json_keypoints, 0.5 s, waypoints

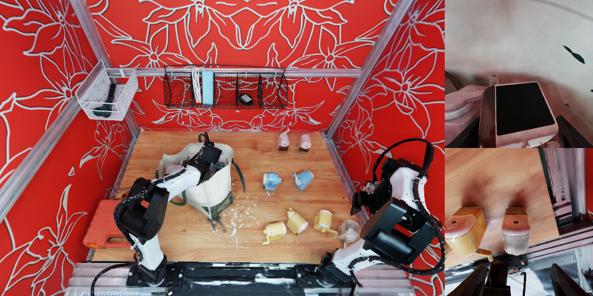R 172 -458 143, -17 7 -98, -41 -91 0, 69. L 414 110 105, 63 -12 -77, -10 -99 7, 77. Camera -135 67 880, 65 0 -76, 0 -100 0
{"right": {"points": [191.9, -466.5, 261.2, 189.7, -417.0, 143.2, 153.6, -498.1, 143.3]}, "left": {"points": [338.9, 124.9, 197.1, 409.1, 62.4, 108.2, 418.8, 158.6, 101.0]}}

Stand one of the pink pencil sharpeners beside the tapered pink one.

{"right": {"points": [191.0, -466.2, 261.8, 190.0, -416.4, 143.8, 153.7, -498.6, 143.6]}, "left": {"points": [337.6, 125.2, 198.0, 410.5, 83.1, 108.0, 416.1, 138.5, 104.0]}}
